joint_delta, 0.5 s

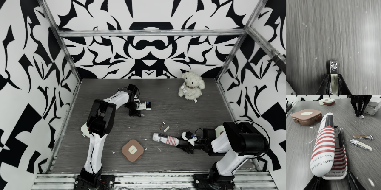R joints -2 100 10 34 -65 -52, 207 -156 16, 25 90 -35, 96 -27 -1, 43. L joints -20 129 96 -47 23 67, 405 78 15, -1 -42 -91, -100 2 1, 11. Camera -122 67 885, 63 -1 -78, -1 -100 1

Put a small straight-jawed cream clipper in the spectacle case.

R500500500500500500457 L425436466485495470489
